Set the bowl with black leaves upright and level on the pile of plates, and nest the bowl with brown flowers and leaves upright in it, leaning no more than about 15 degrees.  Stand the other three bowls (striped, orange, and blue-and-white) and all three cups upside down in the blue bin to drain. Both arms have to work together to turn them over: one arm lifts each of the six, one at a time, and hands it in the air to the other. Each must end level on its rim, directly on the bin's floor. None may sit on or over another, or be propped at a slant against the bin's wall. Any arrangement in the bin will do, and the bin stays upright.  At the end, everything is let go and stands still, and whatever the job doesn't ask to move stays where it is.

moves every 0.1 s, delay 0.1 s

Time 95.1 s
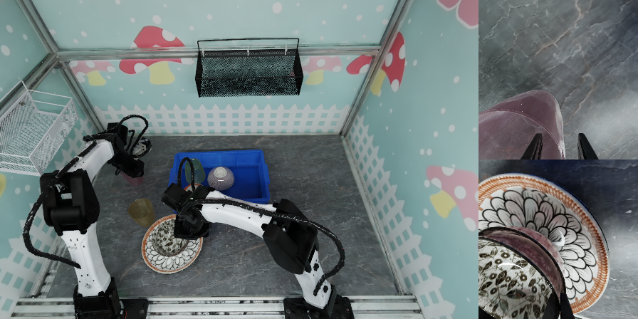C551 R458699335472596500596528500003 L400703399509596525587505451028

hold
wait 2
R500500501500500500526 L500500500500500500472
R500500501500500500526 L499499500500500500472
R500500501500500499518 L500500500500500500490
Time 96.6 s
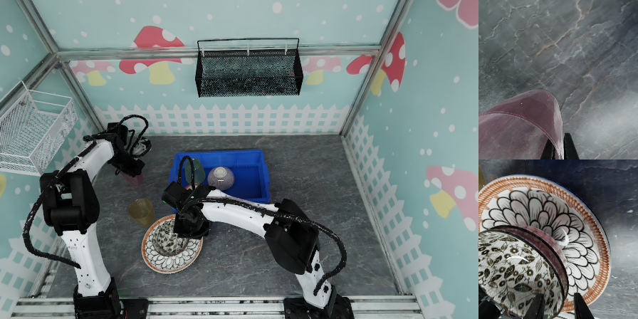C551 R457698335471596500596529500028 L400703399508596526587506451004

R500503500
hold
hold
R500494500501500500540 L500492499
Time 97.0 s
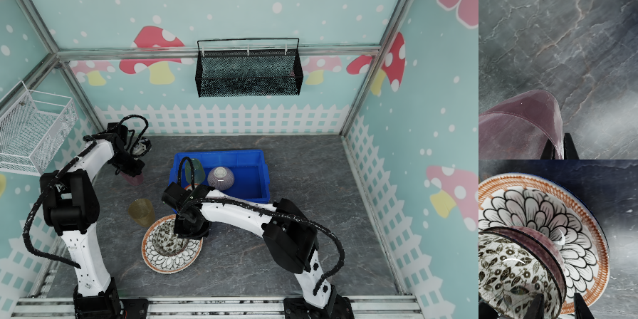C551 R457699335472596499596528500028 L400703399508596526587506451004

R500488500501500501540 L500485500
R505476502502501505540 L500464499
R510467503503503509522 L500444501
R515465504504505512512 L508437499503500495497
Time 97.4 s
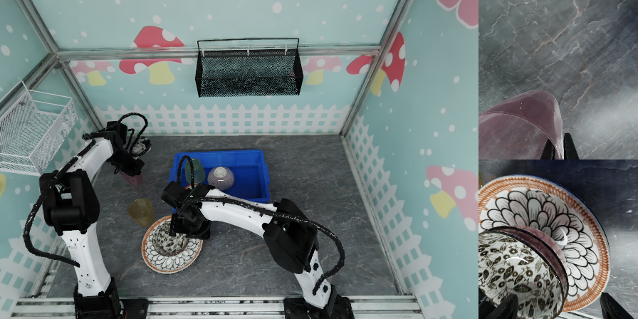C551 R458697335471596500596529499087 L400697399508597524587505451004

R517466505505506515500 L516443492503499491497
R512473504505505516500 L522456483500499489497
R509480505504505517500 L530457480503499485497
R508482506505506518500 L537449483508499482497
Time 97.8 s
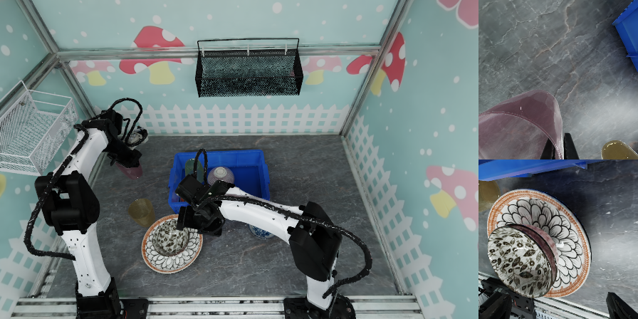C551 R465689337461592506592539496088 L404688396516596522588496452004

R505482506505505517500 L535451486511499483497
R505477507506506519500 L538455486511499481497
R504475508506506521500 L540460488511499479497
R504478506505505519500 L535465492511499481497
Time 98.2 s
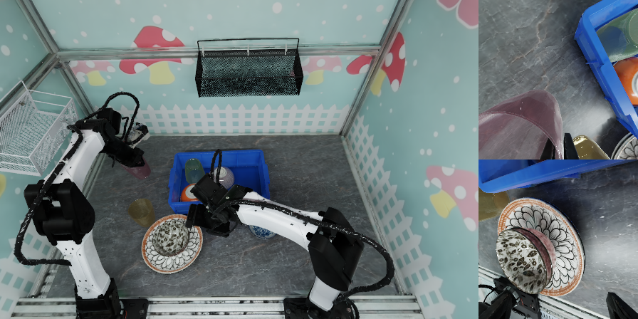C551 R470687338451587511586550492088 L414680390531591527587484454004

R505477507506505519500 L537461493512500480497
R504476507507505520500 L540457494514500479497
R504479505506505518500 L536459495514500481497
R505476507506505520500 L538457494515500480497
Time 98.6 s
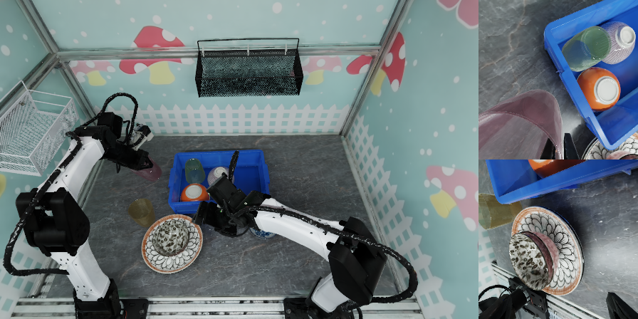C551 R475685339442580517579560489088 L424676386545584531584471455004

R505475508507505521500 L540455494516500478497
R505477507506504519500 L535458495515501480497
R506475506507504520500 L538455494515502479497
R506473507508505521500 L539453494516502477497
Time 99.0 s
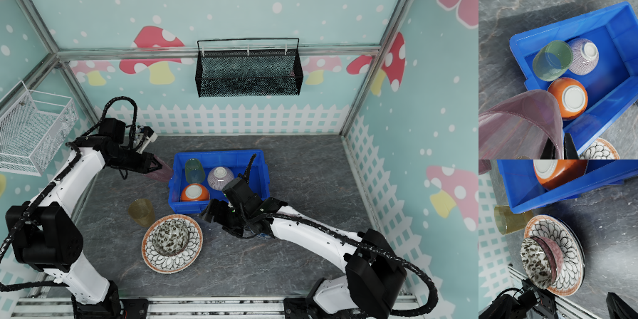C551 R479682341433571523570570487088 L434671382558573536580459455004

R505476505507504519500 L534457494515502480497
R506474506508504520500 L537455492515503479497
R506472507508504521500 L538452492516503477497
R506475505507504519500 L533456493515503480497
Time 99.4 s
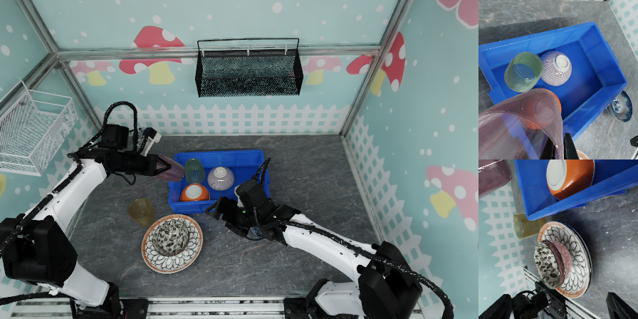C551 R484680342427561530560579486088 L444667378569560540572448453004

R507472506508504520500 L535454489515504478497
R508470506509504521500 L537452488516504475497
R507474505508503518500 L531456489515504479497
R508471505509503520500 L532455486514506477497
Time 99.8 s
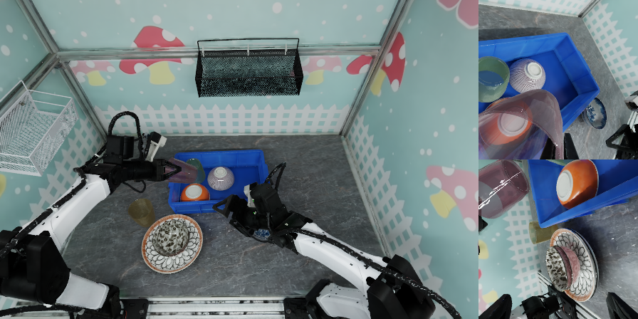C551 R489677344422550537548586485088 L454664372579546540561437452004

R509469505510504522500 L533452485514506475497
R508474503509503518500 L527457486513505479497
R509470503510503519500 L528457481512506477497
R511467504511503521500 L529456480511506475497
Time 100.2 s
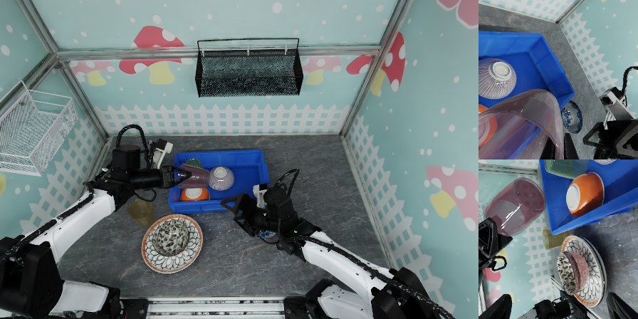C551 R493674346418539543536592486088 L463662368587531538548427451004

R516468505512505523500 L529461473509507473497
R515468504512504523500 L528461472508508474497
R509466502512502520500 L520458479510506477497
R505465501512501518500 L515455483511505479497
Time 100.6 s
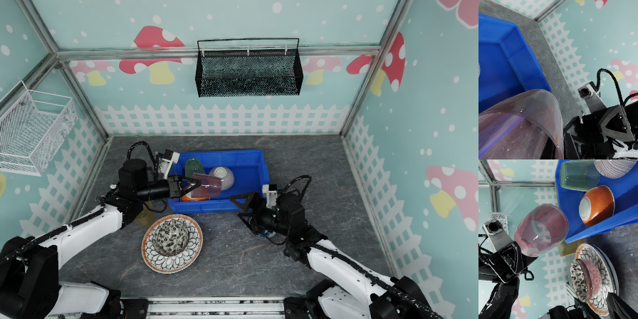C551 R499672349417525551521597487088 L471664359593516532530416455004

R503467501511501516500 L511458485511504481497
R502472500510501514500 L509464485510504484497
R502477500509501513500 L508468486509504486497
R502480500508501511500 L507471488509503488497
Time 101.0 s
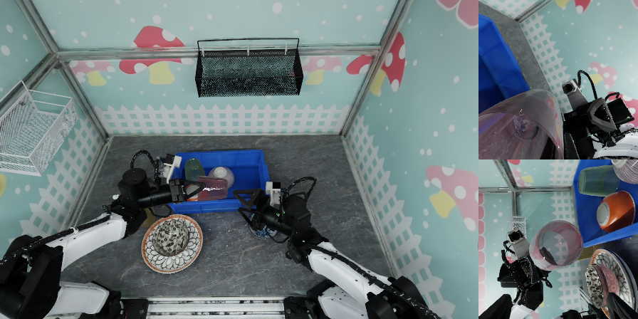C551 R499668350416514553511599491088 L474660355595504530518413455004

R503482500508501509500 L505474491509503490497
R502481500508501509500 L504477491509502491497
R500483501507501508500 L503478492508502491497
R499485501506501508500 L504479490508502491497
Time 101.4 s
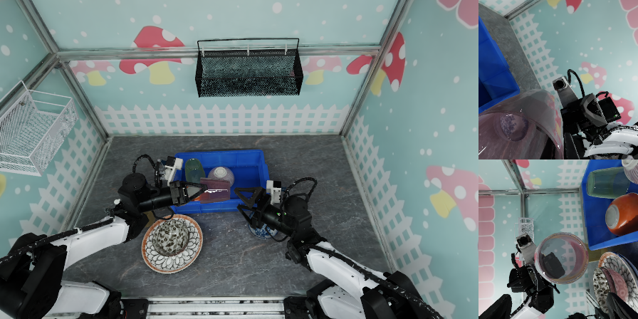C551 R499666351416509554506600493088 L476659353596499528512411456004

R499486499506501507500 L502478493508501492497
R500485497507500506500 L501477495509500493497
R501485497507500506500 L500477498510500494497
R502487497506500505500 L500478499510500495497
